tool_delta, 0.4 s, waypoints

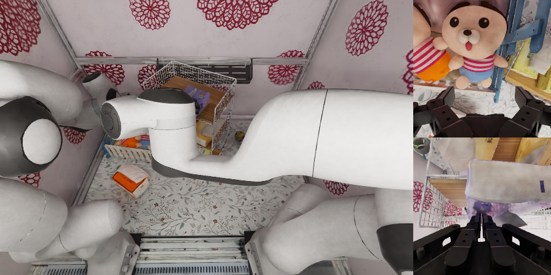R -48 402 500, 40 48 78, -89 1 45, 4. L -323 671 607, 22 97 11, 98 -22 1, 85. Camera 878, 1 76 65, 100 -1 0

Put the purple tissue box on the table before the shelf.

R480496482501502502514 L500500499500500500499
